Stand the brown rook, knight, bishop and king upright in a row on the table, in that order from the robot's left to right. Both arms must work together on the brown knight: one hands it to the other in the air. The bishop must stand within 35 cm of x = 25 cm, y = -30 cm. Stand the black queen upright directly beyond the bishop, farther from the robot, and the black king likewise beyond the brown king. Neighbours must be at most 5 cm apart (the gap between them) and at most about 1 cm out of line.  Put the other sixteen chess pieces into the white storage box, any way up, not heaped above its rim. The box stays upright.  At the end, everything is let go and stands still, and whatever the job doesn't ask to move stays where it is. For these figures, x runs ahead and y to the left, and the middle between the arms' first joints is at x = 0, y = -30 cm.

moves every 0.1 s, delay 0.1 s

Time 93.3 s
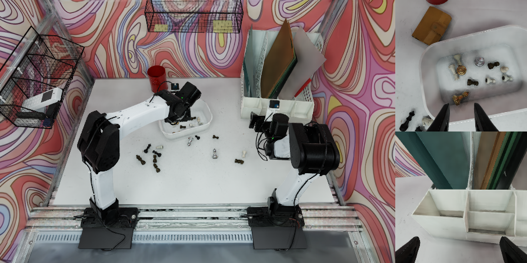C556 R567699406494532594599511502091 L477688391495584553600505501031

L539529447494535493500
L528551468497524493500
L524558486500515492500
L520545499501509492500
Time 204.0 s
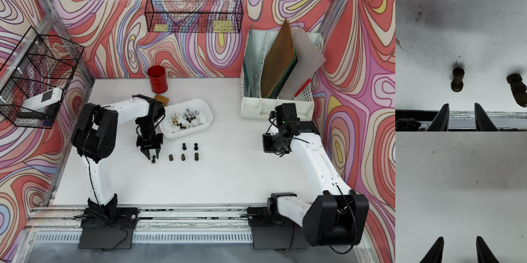C556 R565691358500594533600500500037 L450712359504592460599501512032

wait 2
L498508508501498500500
L496516515502497499500
L496524518502497500500
L496528519502498500500
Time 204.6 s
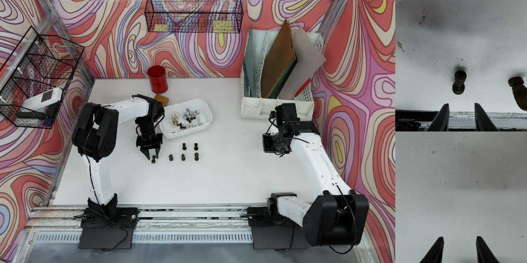C556 R565691358500594533600500500037 L448715360505591459599502515032

L499522515
L500514512503500499500
L500507509503500499500
L500505508
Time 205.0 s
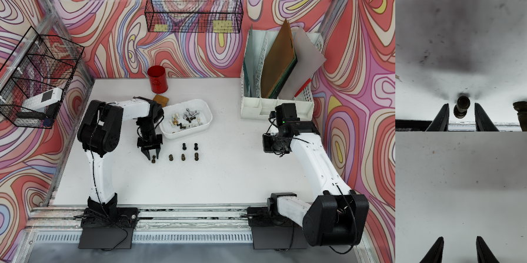C556 R565691358500594533600500500037 L448720362505591459599502516032

L500505506
L500505506
L500505505
L499504504
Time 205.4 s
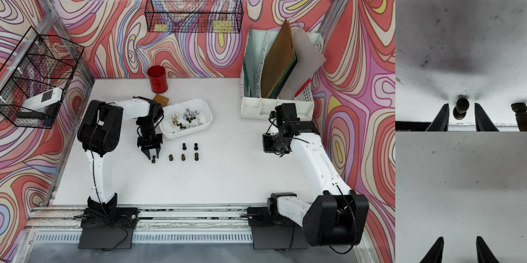C556 R565691358500594533600500500037 L448720363506591460599501517032

L499503503
L500501502
hold
hold
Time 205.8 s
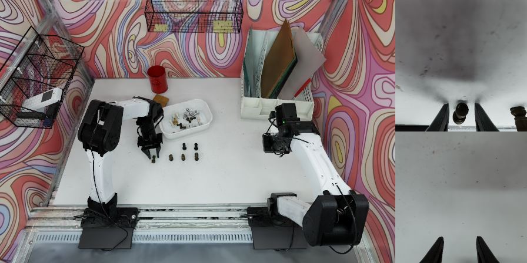C556 R565691358500594533600500500037 L448721364506592461599500516032

hold
L499500499500501501474
L499500499500501501474
L499499498499500501488
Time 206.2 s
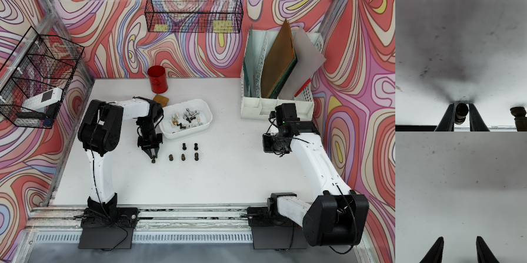C556 R565691358500594533600500500037 L448721364506592461599500516013

L499499497499500501494
L500487490498500500494
L501475483497500500494
L503458478499503497490
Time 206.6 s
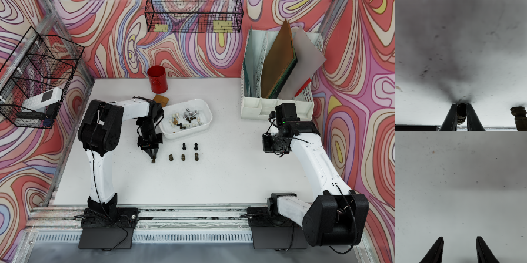C556 R565691358500594533600500500037 L448720363506591460599501516013

L506444476502506493490
L511448484510515480490
L513460492515523469490
L512476497522533460490
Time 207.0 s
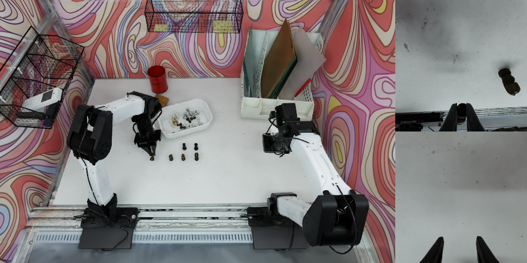C556 R565691358500594533600500500037 L450706360514593467599487504013

L512485504530539453490
L513488509539542450490
L517487513547543449490
L519486516554542451490
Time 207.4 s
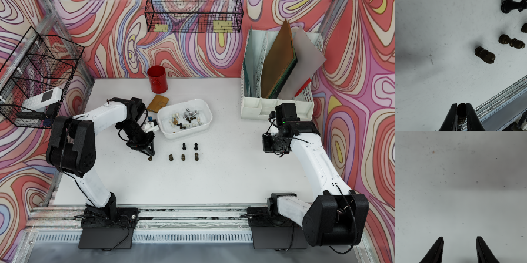C556 R565691358500594533600500500037 L449705359544587480580451465013

L519485517560540452490
L518485518565537455490
L516484519570533456490
L514487517571528461490
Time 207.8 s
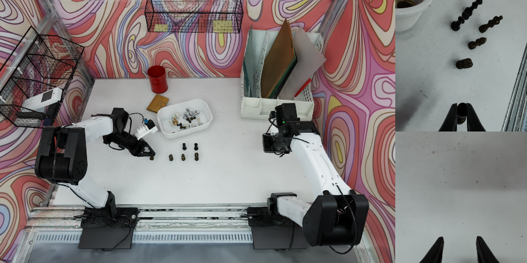C556 R565691358500594533600500500037 L450707361574567498540453421013

L512490516571523464490
L510499511556516472490
L508506508542511479490
L506507505527507485490
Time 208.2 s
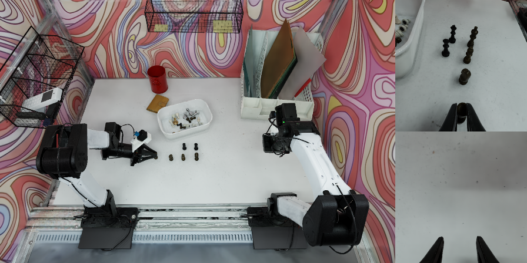C556 R565691358500594533600500500037 L452713362590542511518487402013

L505507503516504490490
L504500501510502492490
L503495500508501494490
L502495499506501496490
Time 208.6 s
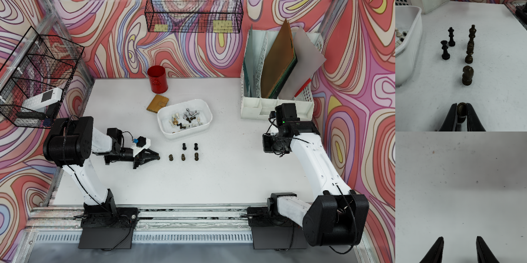C556 R565691358500594533600500500037 L453716363593536512515496401013

L502495499504501496490
L502495498503501496490
L501495498503501496490
L501495497502501496490
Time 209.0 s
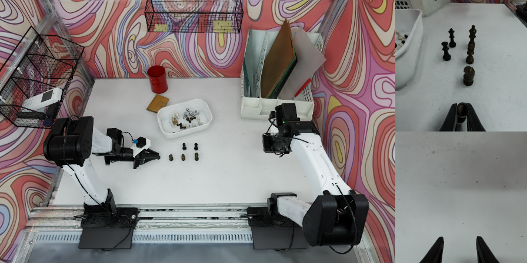C556 R565691358500594533600500500037 L453716363593535513514499401013

L502495498501501497490
L502496498
L501497499
L501498499
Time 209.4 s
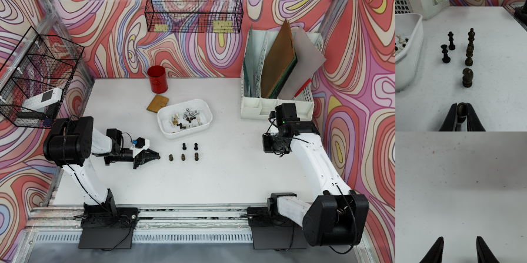C556 R565691358500594533600500500037 L453715362594532513514500401013

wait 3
L500502500
L500504501
L500505501
L500506500
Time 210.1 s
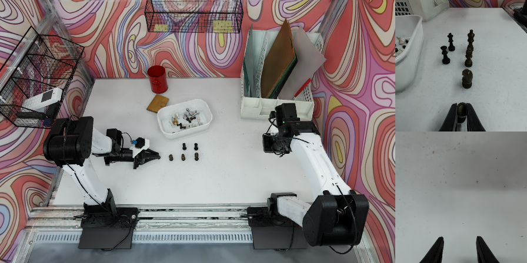C556 R565691358500594533600500500037 L453715362594532513514499401013

L500505500500499500520
L500504500500499500520
L500503499499500500516
L500503499
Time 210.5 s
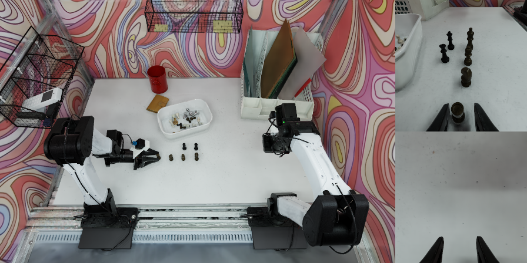C556 R565691358500594533600500500037 L453716362594532513514500401031

L497497495495500500500
L495492493494500501500
L486483491486497506500
L478474493481494511500
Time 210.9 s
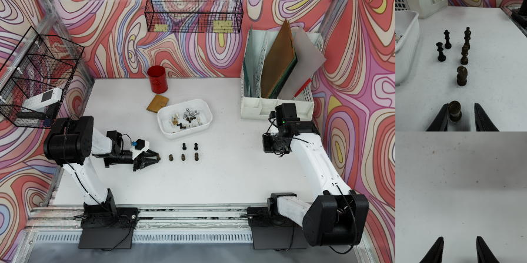C556 R565691358500594533600500500037 L452714360594532511514494401031

L462472494469482524500
L451477489457472535500
L443483486451459540500
L438487487450450541500
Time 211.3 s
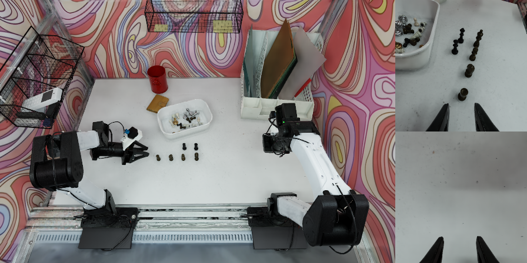C556 R565691358500594533600500500037 L440702362579557521538479410031

L435490488456440539500
L431489490463434539500
L434486492475433537500
L437482495485434535500
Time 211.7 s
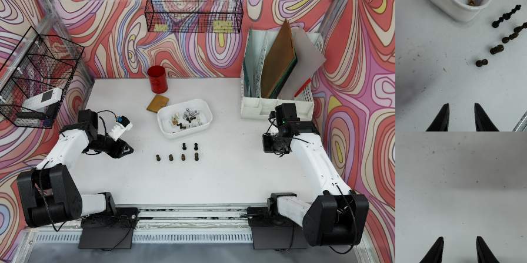C556 R565691358500594533600500500037 L425696360539588528585477453031

L450483498494448528500
L461484500499461521500
L471488502502474515500
L479489504503484511500
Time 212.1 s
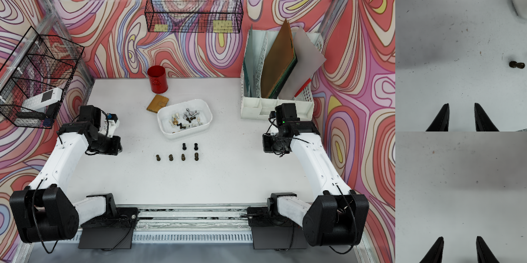C556 R565691358500594533600500500037 L416693358510595530599493490031

L484489505503490508500
L487490506503493507500
L489490506504494506500
L489490507504495506500
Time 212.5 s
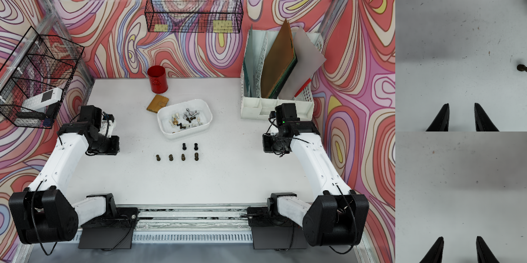C556 R565691358500594533600500500037 L415693358506595530600495496031

L491491506504497505500
L494493505503498504500
L496496503502499502500
L498498502
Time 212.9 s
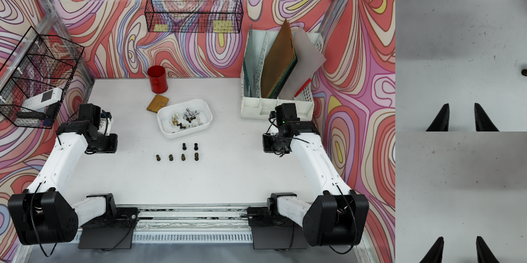C556 R565691358500594533600500500037 L413691359501594533600500499031

hold
hold
hold
hold
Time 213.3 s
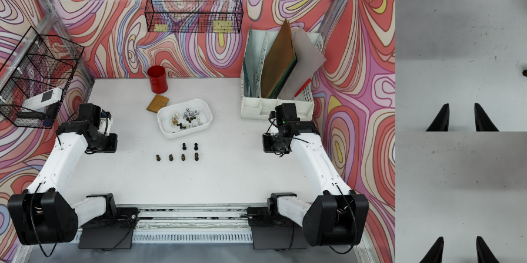C556 R565691358500594533600500500037 L413691359500594533600500499031

hold
hold
hold
hold
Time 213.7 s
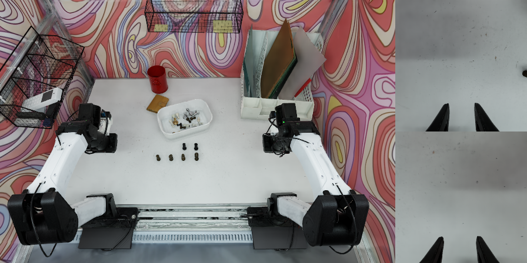C556 R565691358500594533600500500037 L413691360500594533600500499031

hold
hold
hold
hold
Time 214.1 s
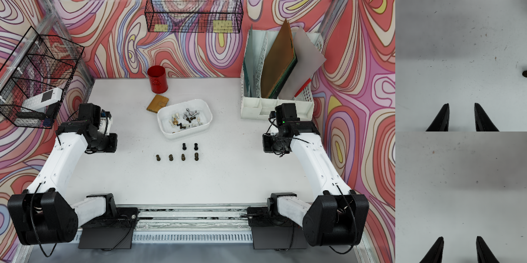C556 R565691358500594533600500500037 L413691360500594533600500499031

hold
hold
hold
